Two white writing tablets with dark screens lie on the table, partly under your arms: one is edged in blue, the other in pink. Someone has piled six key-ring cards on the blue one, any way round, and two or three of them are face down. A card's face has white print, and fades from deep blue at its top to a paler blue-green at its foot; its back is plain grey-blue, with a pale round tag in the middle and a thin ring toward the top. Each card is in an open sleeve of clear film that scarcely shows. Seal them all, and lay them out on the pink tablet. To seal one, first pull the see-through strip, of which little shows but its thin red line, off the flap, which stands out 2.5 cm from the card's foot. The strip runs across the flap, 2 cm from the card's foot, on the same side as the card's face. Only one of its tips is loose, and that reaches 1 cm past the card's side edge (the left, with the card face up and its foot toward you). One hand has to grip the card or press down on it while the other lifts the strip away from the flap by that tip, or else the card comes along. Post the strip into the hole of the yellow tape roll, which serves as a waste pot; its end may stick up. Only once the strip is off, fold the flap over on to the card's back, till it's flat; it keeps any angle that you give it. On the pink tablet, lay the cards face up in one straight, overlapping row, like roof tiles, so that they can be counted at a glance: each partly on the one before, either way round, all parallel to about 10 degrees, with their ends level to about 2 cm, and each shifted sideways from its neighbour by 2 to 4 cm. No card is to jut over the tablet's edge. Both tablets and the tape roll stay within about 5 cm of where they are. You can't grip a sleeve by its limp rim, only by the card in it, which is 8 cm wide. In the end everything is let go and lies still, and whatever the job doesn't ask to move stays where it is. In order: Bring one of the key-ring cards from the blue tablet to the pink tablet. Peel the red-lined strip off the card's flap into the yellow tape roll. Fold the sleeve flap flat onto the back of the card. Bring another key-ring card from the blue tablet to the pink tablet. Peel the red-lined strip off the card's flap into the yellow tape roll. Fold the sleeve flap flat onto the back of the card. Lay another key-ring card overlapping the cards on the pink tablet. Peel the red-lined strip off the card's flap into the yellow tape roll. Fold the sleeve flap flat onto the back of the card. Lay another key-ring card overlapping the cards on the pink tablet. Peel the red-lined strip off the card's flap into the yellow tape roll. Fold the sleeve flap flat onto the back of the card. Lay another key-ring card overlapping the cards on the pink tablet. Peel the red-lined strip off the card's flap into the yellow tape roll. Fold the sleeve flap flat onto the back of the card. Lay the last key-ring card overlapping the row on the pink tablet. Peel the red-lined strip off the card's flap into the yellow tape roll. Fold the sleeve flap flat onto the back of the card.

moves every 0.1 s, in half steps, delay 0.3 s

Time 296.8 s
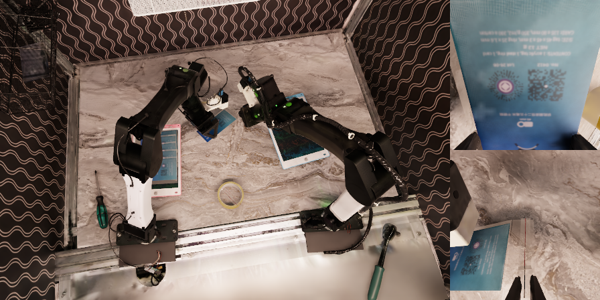C572 R506708351451580534582529550010 L478714338532590471557458429075

R496462424510494485500 L506506515505496497490
R492490414503494484500 L513506518507494495490
R498496413503498484500 L513506518507496493490
R501488443504502490500 L514504516505496495490
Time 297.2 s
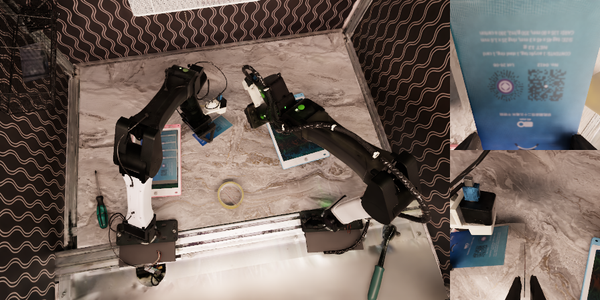C572 R508694345454578542582521553010 L474714334524591466556458429075

R499480445505504493500 L512502512503496494490
R497480441505504495500 L509502508503496496490
R494484422503502492500 L507500505
R497484443503502494500 L506500503
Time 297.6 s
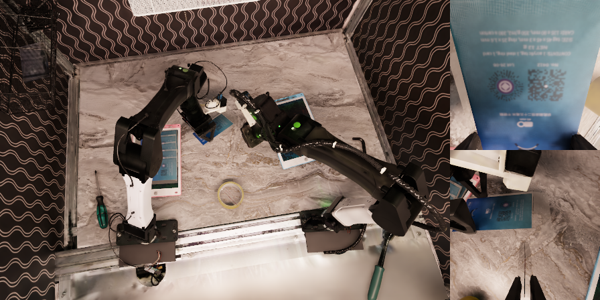C572 R507695331458582538581515557010 L475715335525591468556459428075

R498482447505504495500
R499484443505504495500
R494484422503502492500
R497482443
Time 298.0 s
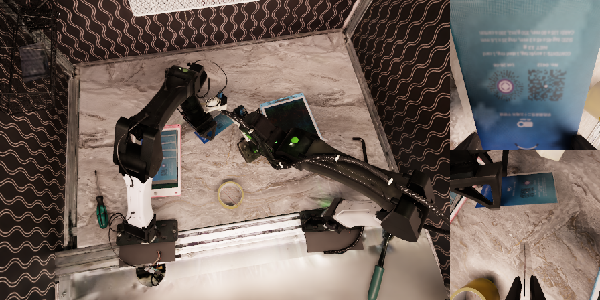C572 R505694320461584537580511559010 L475715336527591469557459429075

R500484447503506494500
R501482443505506495500
R494478426505504495500
R494474448506504499500
